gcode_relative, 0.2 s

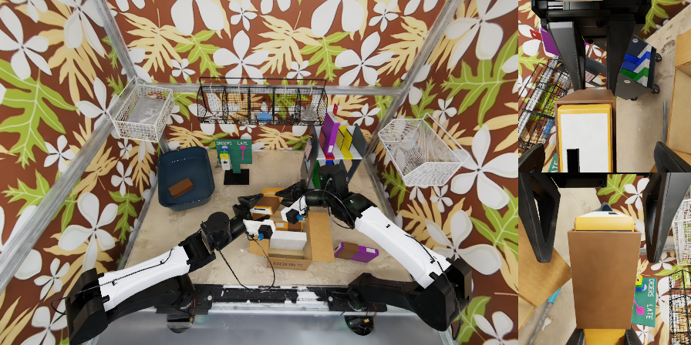R 260 -27 273, 27 87 -42, 44 28 85, 25. L 224 31 266, 67 -73 -10, -43 -28 -86, 83. Camera -130 44 880, 63 0 -77, 1 -100 1

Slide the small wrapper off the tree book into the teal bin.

T1 G91 G1 X0.0 Y0.0 Z0.0 A0.0 B0.0 C0.0 S0.0
T2 G91 G1 X-0.6 Y0.0 Z0.6 A0.0 B0.0 C0.0 S83.9
